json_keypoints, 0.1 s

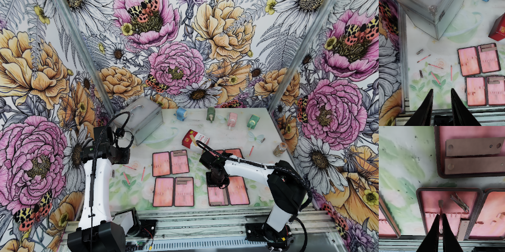R 202 -72 29, 0 0 -100, 8 -100 0, 6. L 250 361 205, 47 1 -88, 0 -100 -1, 31. Camera -130 66 885, 64 0 -76, 3 -100 2
{"right": {"points": [201.0, -72.2, 148.8, 200.5, -59.1, 28.9, 202.5, -84.9, 28.8]}, "left": {"points": [193.8, 360.2, 311.1, 250.0, 335.8, 204.9, 250.2, 386.4, 205.4]}}

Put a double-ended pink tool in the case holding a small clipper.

{"right": {"points": [201.0, -72.2, 148.8, 200.0, -52.9, 28.9, 203.0, -91.2, 28.8]}, "left": {"points": [193.7, 360.1, 310.9, 249.8, 336.2, 204.7, 250.0, 385.7, 205.1]}}
